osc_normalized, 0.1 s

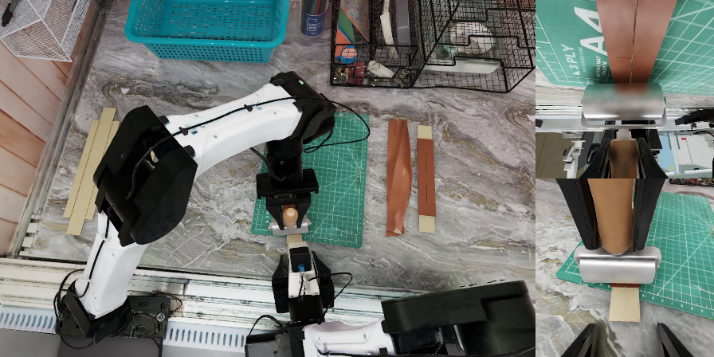R 104 -33 18, 87 9 -49, 12 -99 3, 52. L 165 -16 74, -61 -7 -79, 11 -99 1, 22. Camera -1 -3 721, 36 4 -93, 2 -100 -4

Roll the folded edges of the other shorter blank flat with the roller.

[0.000, 0.000, 0.000, -0.005, -0.006, -0.001, -0.21, 0.018, 0.023, 0.048, -0.002, -0.008, -0.025, 1.00]
